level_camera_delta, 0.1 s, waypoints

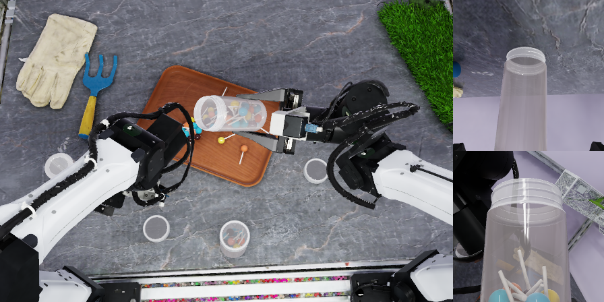R 27 609 291, -99 -3 11, 12 -49 86, 54. L -246 752 228, -64 75 18, -23 4 -97, 82. Camera 864, 1 94 35, 100 -1 0

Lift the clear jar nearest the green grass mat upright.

R500501500499500500459 L490491505498508508499
